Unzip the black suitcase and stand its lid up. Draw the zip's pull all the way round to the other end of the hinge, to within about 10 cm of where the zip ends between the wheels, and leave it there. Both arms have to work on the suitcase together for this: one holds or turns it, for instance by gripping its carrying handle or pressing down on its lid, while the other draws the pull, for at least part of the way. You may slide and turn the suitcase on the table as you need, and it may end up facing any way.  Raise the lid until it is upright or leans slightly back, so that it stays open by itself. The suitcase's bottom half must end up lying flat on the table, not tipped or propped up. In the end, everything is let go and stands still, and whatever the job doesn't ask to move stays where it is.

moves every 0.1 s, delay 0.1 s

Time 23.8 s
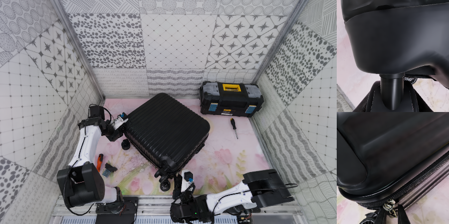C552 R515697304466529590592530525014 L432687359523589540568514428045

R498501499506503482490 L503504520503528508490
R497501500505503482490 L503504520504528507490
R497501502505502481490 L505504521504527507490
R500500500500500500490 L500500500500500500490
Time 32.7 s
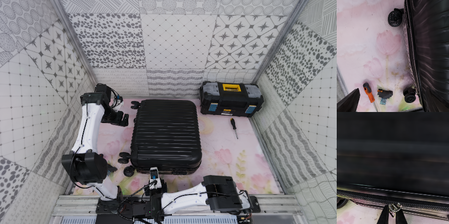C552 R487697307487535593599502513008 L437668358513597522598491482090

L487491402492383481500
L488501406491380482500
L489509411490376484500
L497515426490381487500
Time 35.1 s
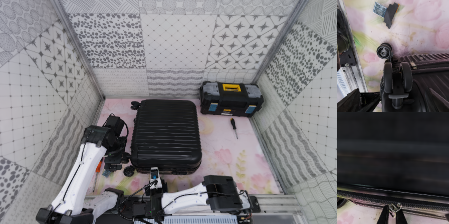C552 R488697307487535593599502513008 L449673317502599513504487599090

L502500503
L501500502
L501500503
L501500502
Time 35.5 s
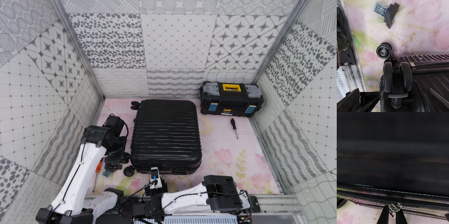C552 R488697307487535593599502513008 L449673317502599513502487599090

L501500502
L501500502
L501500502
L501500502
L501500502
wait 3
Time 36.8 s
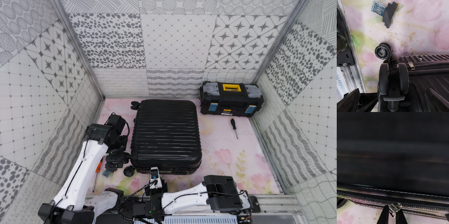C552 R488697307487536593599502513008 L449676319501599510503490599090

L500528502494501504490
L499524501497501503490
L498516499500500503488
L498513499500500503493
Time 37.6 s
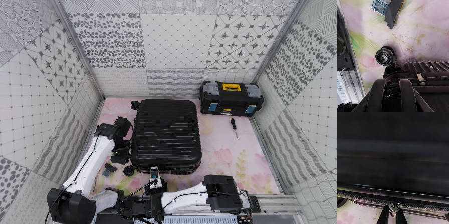C552 R488697307487536593599502513008 L450686320499600502504498600045

L498503500501500502460
L498503500501500502460
R502500499501500499493 L498503500
R505500498 L498503500
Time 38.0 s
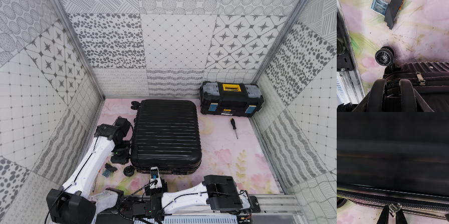C552 R488697307487536593599502513008 L450686320499600503504497600045

R516500497501498498493 L498503500
R527500496501497498493 L498503499
R539500496501496498493 L498503499
R544500497501496498493 L498503499
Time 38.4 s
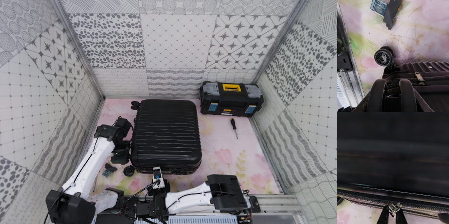C552 R492697307486536592599502514008 L450686320498600504504496600045

R546500497502495498493 L498503499
R547499498502495498493 L498503499
R547499498502495498493 L498503499
R547499498502496498493 L498503499
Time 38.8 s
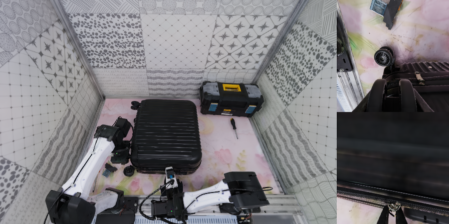C552 R506697307481537591598502519008 L450686320498600504504496600045

R544499498503496498493 L498503499
R539498498503497498493 L498503499
R533498498503497499493 L498503499
R522498498503498499493 L498503499
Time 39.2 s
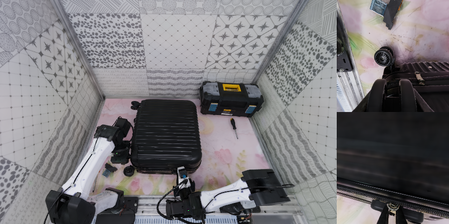C552 R519697307478538590597502523008 L450686320498600504504496600045

R519498498504498499493 L498503499
R517498498504498499493 L498503499
R519498498504498499493 L498503499
R517497498504499499493 L498503499
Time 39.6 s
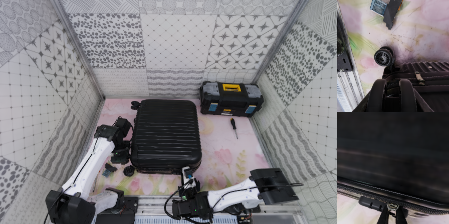C552 R524697307476538590597502525008 L450686320498600504504496600045

R515497498504499499493 L498503499
R513497498503499499493 L498503499
R515498498503499499493 L498503499
R515497498504499499493 L498503499
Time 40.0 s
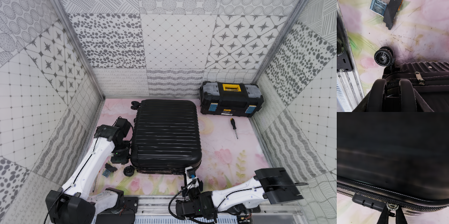C552 R527697307475538589597502526008 L450686320498600504504496600045

R514497498504499499493 L498503499
R511497498504499499493 L498503499
R508497498504500499493 L498503499
R507497498504500499493 L498503499
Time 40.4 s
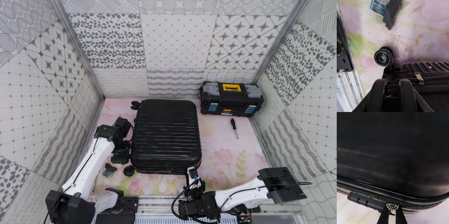C552 R529697307475538589596502527008 L450686320498600505504495600045

R506497498504500499493 L498503499
R506497498504500499493 L498503499
R505497499503500499493 L498503499
R505497499503500499493 L498503499
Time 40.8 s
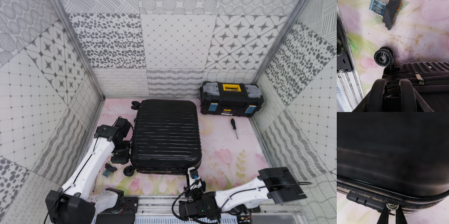C552 R529697306475537589596502527008 L450686320498600505505495600045

R504497500503500499493 L499503499
R503497500503500499493 L499503498
R502497501503500499493 L499503498
R502498501503500499493 L499503498
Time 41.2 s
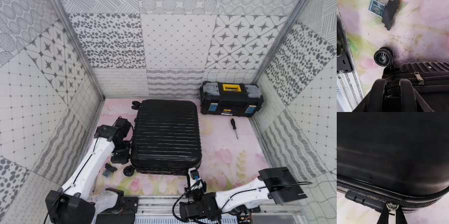C552 R530697306475537589596502527008 L450686320498600505506495600045

R501498502 L499503498
R501498502 L499503498
R500498501 L499503498
R500498501 L499503498
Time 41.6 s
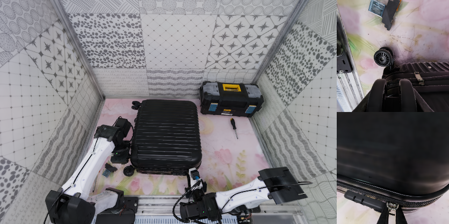C552 R530697306474536590596502527008 L450686320498600505506495600045

R500498501 L499503498
R500498501 L499503498
R500498501 L499503498
R500498501 L499503498
R500498501 L499503498
L499503498498501501490
R501499501 L499503499498502501490
R500499499 L498503500498506501490
R499499498 L496503502498510501490
R498500497 L495503505498514501490
R497500496501501499493 L494503507498519501490
R496500495500502499493 L493502510498523502490
R495501495499503499493 L492502512499527502490
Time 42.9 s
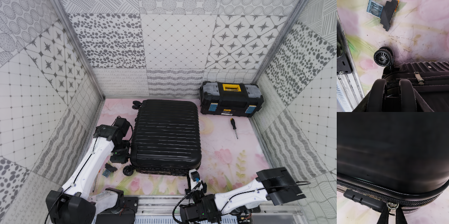C552 R530697305474534590596502527008 L449686321498600505508495600045

R494501494499503499493 L492501514499528502490
R493501494498503499493 L492502516499529502490
R492501494498504498493 L492502518499529503490
R492501494497504498493 L492502520500529503490
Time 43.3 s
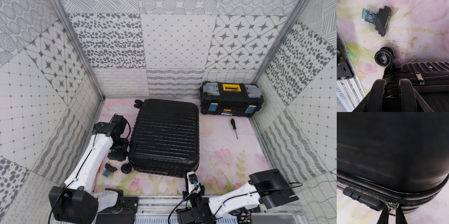C552 R527697302476533591597502525008 L446686324498600504516496599045

R490501494497504498493 L492503523501529502490
R490501493497504498493 L493503525501530502490
R489501493497504498493 L494503527501530501490
R488501493497504498493 L494503528501531501490
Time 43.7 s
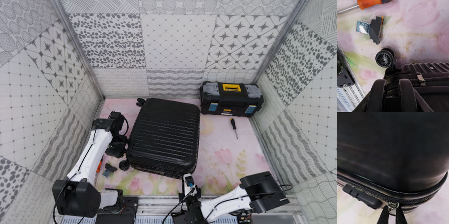C552 R523697300479532592598502522008 L442686328495600504524498597045

R488501494497504498493 L496503528501531500490
R488501494497504498493 L497503529501532500490
R487501494497504498493 L499503530501532500490
R487502493496504498493 L500503531501532499490
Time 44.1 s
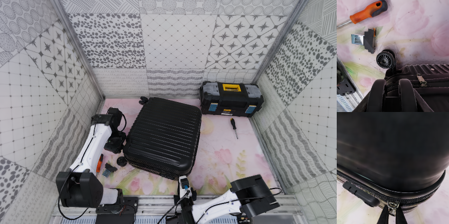C552 R518697298481532593598502519008 L439686334493600504534499594045

R486502493496504498493 L501503531501532499490
R486502493496503498493 L501503531501533499490
R486502494496503498493 L502503531501533500490
R486502494496503498493 L502503531501533500490
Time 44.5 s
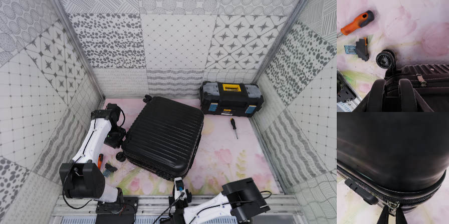C552 R513697297484532593599502517008 L437686340494600505543498590045

R484502494496503498493 L502503531501533500490
R483502494496503498493 L502503531501532501490
R483502495496503498493 L502503530500532501490
R484502496496503498493 L502504530500532501490
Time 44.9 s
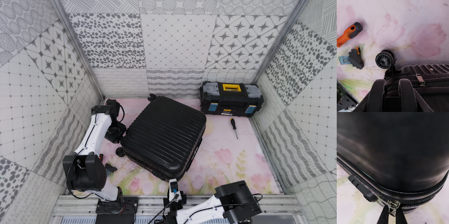C552 R508697295485532594599502516008 L436686347494600507553497585045

R483502496496503498493 L501504529500531502490
R483503497496503498493 L501504529501530502490
R483502498496503498493 L501504529501529502490
R483503499496503498493 L501504530501529502490
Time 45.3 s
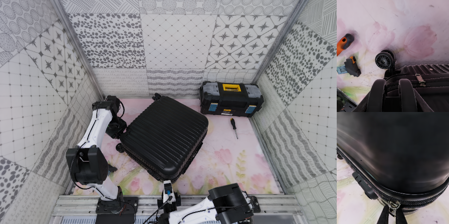C552 R501697294485531594599502515008 L435686354495600508562496578045

R483503499496503498493 L501504529501528503490
R484503499496502498493 L501504529501527503490
R485503500496502498493 L502504527501525503490
R487503500495502498493 L501504526501524503490
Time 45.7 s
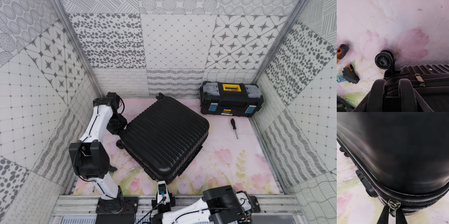C552 R496697293486531594599502514008 L434686360496599509569496572045

R490503500495502498493 L502504521501522503490
R492503500495502498493 L502504519501521503490
R492503500495502498493 L502504519501520503490
R493503500495502498493 L502504518501520503490
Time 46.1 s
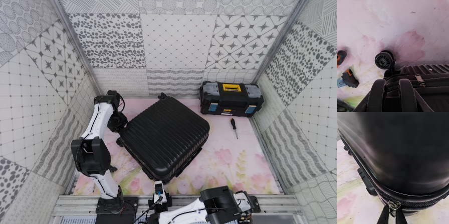C552 R493697294487531594599502514008 L434686363497599510573496568045

R493504500496502498493 L502504519501519503490
R493504500496502498493 L502504519502519503490
R492503500496502498493 L502504519502518503490
R493504499495501498493 L502504518502517503490
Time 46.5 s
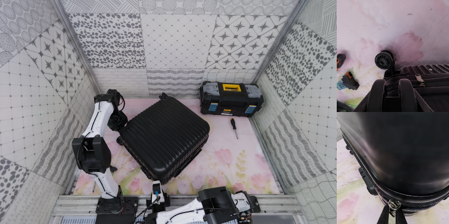C552 R490697294487531594599502513008 L434686365497599510575496566045

R495504499495501498493 L502505517501516503490
R496504499496501498493 L502505516501515503490
R496504499496501498493 L502504516502515503490
R497504499495501498493 L503505515502514503490
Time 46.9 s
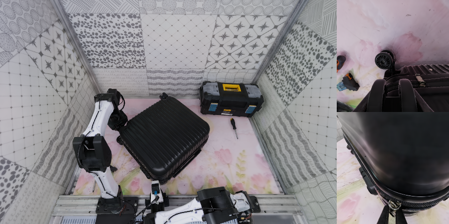C552 R490697294487531594599502513008 L434686366497599510576496565045

R498504499496501498493 L503505514502514503490
R498504499496501498493 L503504514502514503490
R498504499496501498493 L502504514502514503490
R499504499496501498493 L502505513502513503490
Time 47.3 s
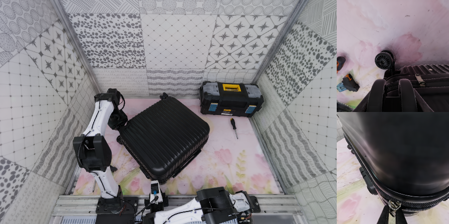C552 R489697294488532594599502513008 L434686366497599510576496564045

R501503499496501498493 L503505512501513503490
R502503499497500498493 L503504511501512503490
R502503499497500498493 L503505510501512503490
R502503499497500498493 L503505510501512503490
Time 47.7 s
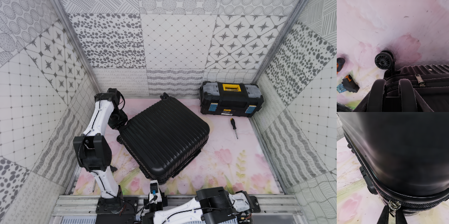C552 R488697294488533594599502512008 L434686367497599510577496564045

R502503499 L503505510501512503490
R502503499 L503505510501512503490
R502503499 L503505510501512503490
R502503499 L503505510501512503490
R503503499 L502505510501512503490
R503503499 L503504510501512503490
R503503499 L503504510501512503490
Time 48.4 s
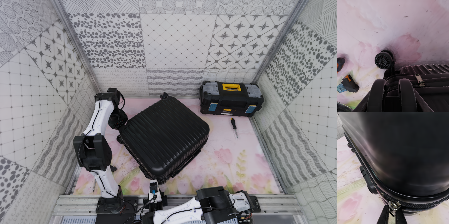C552 R488697294488533594599501512008 L434686367497599510577496564045

R503502499 L503504510501512503490
R503502499 L503505510501512503490
R503502499 L503505510501512503490
R503502499 L502504508501512502490
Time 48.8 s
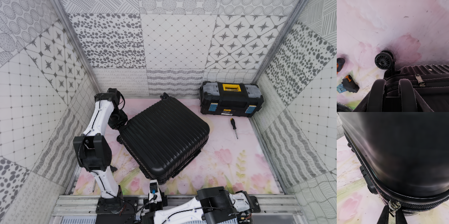C552 R488697294488534593599501513008 L434686367497599510577496564045

R503501499 L501504506501511502490
R507501498500498499493 L500503504500511501490
R511501497500496500493 L499503502500510500490
R516500497500492500493 L499502501500510500490
R517500498500490500493 L498502499500509499490
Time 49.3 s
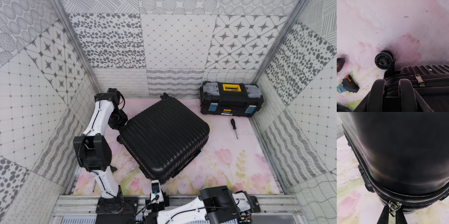C552 R491697294485535593599501515008 L434686367497599510577496564045

R520500500501487500493 L498502499500509499490
R521499503501485500493 L498502499500509499490
R522499508502484500493 L500502499499510499490
R520498511502483501493 L500502499499510500490
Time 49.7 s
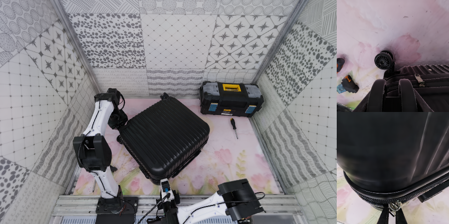C552 R500697295474536590596501527008 L434686367497599511577495564045

R520498516503483500493 L499502499499510500490
R520498519503484500493 L499502499499509500490
R522498522503484500493 L498502500499509500490
R524497524503485500493 L498502500499509500490
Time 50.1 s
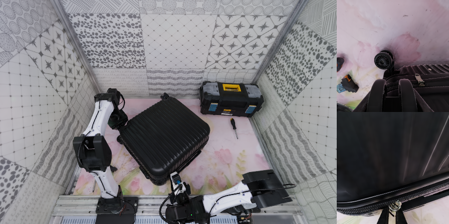C552 R510697302460537584590502543008 L434686366498599511577495563045

R517497518503490500493 L498502500499509500490
R518498519503491501493 L498502500499509500490
R522498524503493501493 L498502500499509500490
R522497523503494501493 L498502500500509501490
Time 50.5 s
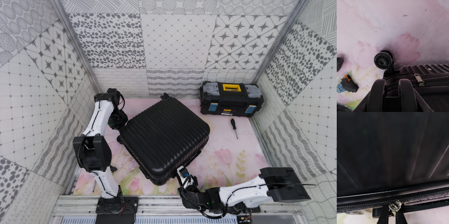C552 R517696308447538576583502556008 L434686366499599511577494563045

R525498525503495501493 L498502500499509501490
R530498529503496501493 L498502500499509501490
R528499527503498500493 L498502500499509501490
R532499531503499500493 L498502500499509501490
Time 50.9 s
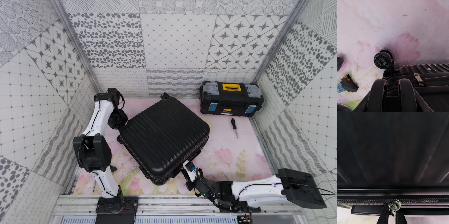C552 R523696313436538567573502568008 L434686367499599511577494563045

R536499535502500501493 L498502499499509502490
R535500534502502501493 L497502499499509502490
R537500536502503501493 L497502499499509502490
R539500539502503501493 L497502499499508502490
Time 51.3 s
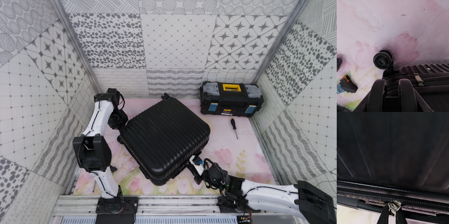C552 R530696319427537558563502578008 L435686367500599511578493563045

R537500537501505501493 L496502499499508502490
R539500540501505501493 L496502499499508502490
R540500541501504501493 L496502499499508502490
R538499540501505501493 L496502498498508503490
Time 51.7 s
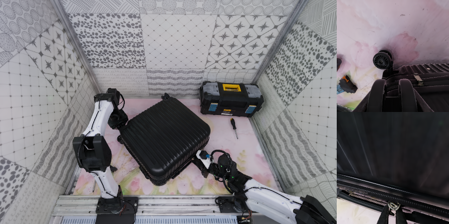C552 R539696326421535550555502584008 L435686367501599512578492562045

R537496541501503502493 L495502498498507503490
R538496543501501502493 L495502498498507503490
R535496540501503502493 L495502498498507503490
R536496542502501501493 L495502498498507503490
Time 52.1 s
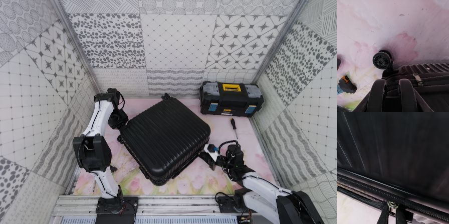C552 R548696334416533543546502589008 L435686367501599512578492562045

R537498543500499501493 L495502498499507503490
R532498539 L496501498498507503490
R528498540499499500493 L496502497498506503490
R523499539499498499493 L497501495497506503490
